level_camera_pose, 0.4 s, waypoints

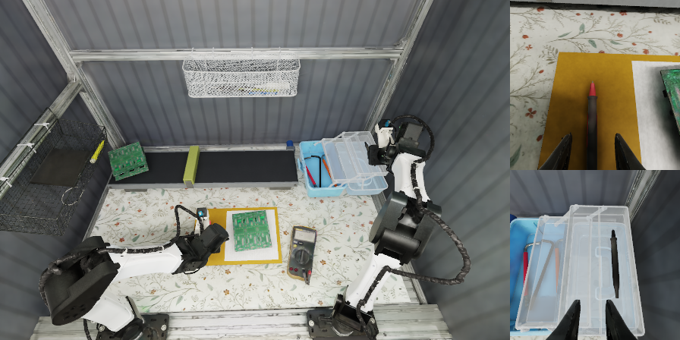R 424 681 629, -1 69 73, 100 -1 3, 21. L -177 839 389, -5 71 71, 100 0 7, 37. Camera 891, -1 78 63, 100 1 0
R606670407499569573600499503021 L456710347495571571600500507037

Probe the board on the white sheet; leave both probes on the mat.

R615677423497571570600500504021 L456717347497571571600500505038
